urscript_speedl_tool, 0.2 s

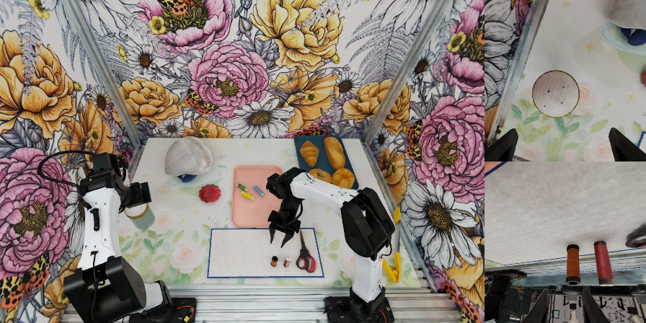R 113 800 320, -25 82 -51, 92 3 -40, 33. L -369 691 415, -14 92 38, 94 0 34, 92. Camera 886, -1 76 65, 100 1 0

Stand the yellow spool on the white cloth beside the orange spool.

speedl(in_tool([0.037, -0.029, -0.134, -0.11, 0.54, -0.50]), a=5) # right
rq_move(161) # right
speedl(in_tool([0.000, 0.000, 0.000, 0.00, 0.00, 0.00]), a=5) # left
rq_move(0) # left
